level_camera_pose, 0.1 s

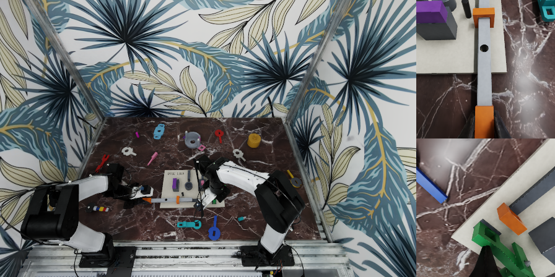R 44 843 337, 1 100 -1, -71 1 71, 0. L -264 870 327, 66 75 2, 2 1 -100, 18. Camera 890, 1 79 62, 100 -1 0
R511711334501600499429501571000 L434717332566575502502501400018

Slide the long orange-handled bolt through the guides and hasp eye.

R511712334502600499429502570000 L436717332564577503503502400003
